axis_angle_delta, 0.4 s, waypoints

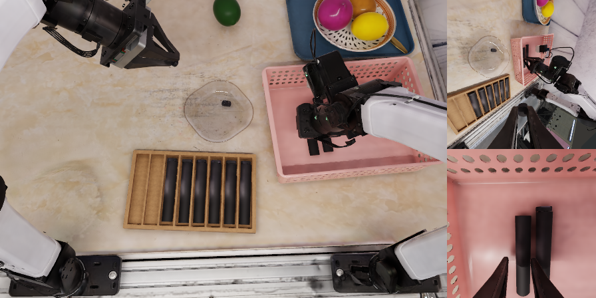R 310 -192 30, 31 2 -95, 7 -100 0, 31. L 329 96 252, -1 -73 -68, 3 -68 73, 10. Camera -5 16 710, 36 -2 -93, -1 -100 1

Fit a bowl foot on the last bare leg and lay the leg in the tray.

right position: -0.2 -0.1 -0.8; rotation: -0.35 0.94 0.00 0.3; gripper: 3.0
left position: 0.0 0.0 0.0; rotation: -0.74 0.64 -0.22 0.1; gripper: 0.0
